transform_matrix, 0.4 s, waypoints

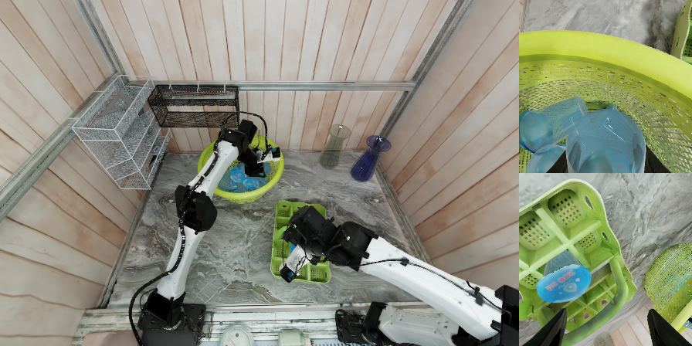R 202 -70 160, 36 30 -88, 45 78 44, 74. L 499 47 147, 17 -48 -86, -98 -15 -11, 47. Camera -51 28 799, 63 4 -77, 6 -100 0
right matrix: -0.818 0.448 0.361 0.202 0.556 0.776 0.297 -0.070 -0.147 0.444 -0.884 0.160; gripper: 0.074
left matrix: 0.072 -0.982 0.174 0.499 -0.862 -0.149 -0.484 0.047 0.502 -0.115 -0.857 0.147; gripper: 0.047

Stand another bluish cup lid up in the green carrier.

right matrix: -0.746 0.473 0.469 0.209 0.665 0.560 0.493 -0.044 -0.029 0.680 -0.733 0.183
left matrix: 0.276 -0.943 0.186 0.466 -0.812 -0.332 -0.480 0.065 0.514 -0.019 -0.857 0.208; gripper: 0.003
